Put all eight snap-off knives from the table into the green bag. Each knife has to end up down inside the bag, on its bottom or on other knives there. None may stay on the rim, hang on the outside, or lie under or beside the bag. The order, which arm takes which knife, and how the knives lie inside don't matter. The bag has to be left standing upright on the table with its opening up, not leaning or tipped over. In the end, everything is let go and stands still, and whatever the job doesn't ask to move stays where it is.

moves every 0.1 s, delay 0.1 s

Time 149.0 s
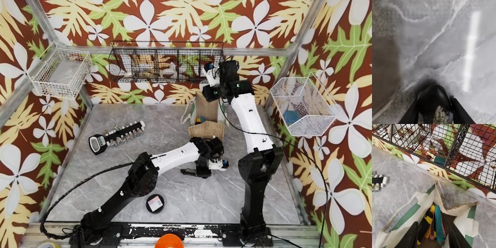C550 R524639415466566567588498547036 L524719350517598498497499400040

L497497502
L497497501
L497497501
L497497501
L498497501
L498497501
L498497501
L498497502
L499496502501499500520
L499495502501499500520
L500494502501499500518
L501493502
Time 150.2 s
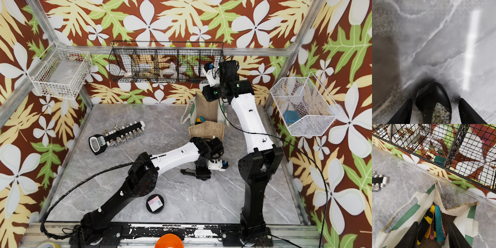C550 R524639415466566567588498547036 L523719350516599498496498400058

L501478502
L500463503
L502462503502499497500
L490463502501496498500
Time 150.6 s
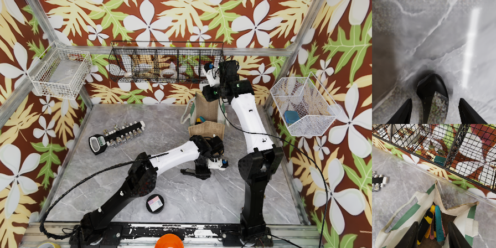C550 R524639415466566567588498547036 L523714350515599498497499400058

L476468500500494500500
L475475500500493501500
L472478503501492500500
L469483507501490500500
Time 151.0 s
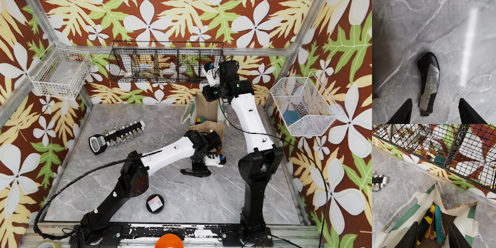C550 R524639415466566567588498547036 L517703348515599499499499400058

L463488507501489500500
L464488509502488499500
R497502487499498495500 L466488509504488497500
R494504473498496491500 L467489509504488497500
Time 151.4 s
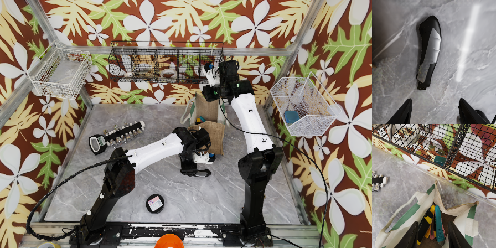C550 R525640415466566567588498547036 L503699347511599499508498400058

R493503460497494487500 L467491509504489497500
R489495451499492485500 L468492510504489497500
R490489450501491485505 L466494510504489497500
R493493450500491484505 L466494509504488497500
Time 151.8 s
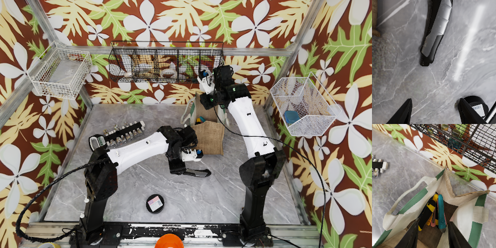C550 R521644405470573561585491552037 L490695348510599502518500402058

R495499452499492484506 L465494509504488497500
R495505453497492483500 L465494509505488497500
R495508453496491483500 L465496508505489497500
R496508453497490483500 L464496508504489498500
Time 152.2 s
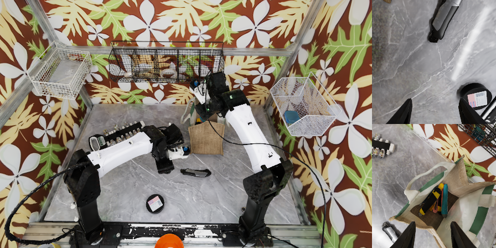C550 R517644391475578557577480560043 L477693348510599505528502404058

R497510453496490483500 L465497508504489498500
R498511453496490483500 L464497508504489498500
R497514456495489483506 L463498507504489498500
R497519457494488482506 L463498507504489499500
